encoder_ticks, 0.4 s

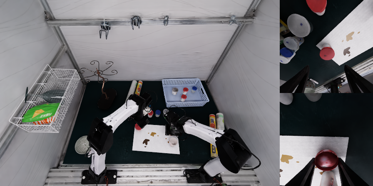R joints 34 91 52 -40 6 38, 257 -150 31, 21 2 -98, -7 -100 -4, 53. L joints -39 111 99 -76 0 10, 293 73 118, 0 -1 -100, -75 -66 0, 87. Camera -83 62 905, 62 0 -78, -1 -100 -1
2433,3087,2639,1598,2115,2480,53,1605,3314,3173,1178,2047,2161,87

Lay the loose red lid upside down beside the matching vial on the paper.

2432,3096,2620,1590,2120,2490,42,1605,3314,3173,1177,2046,2161,86
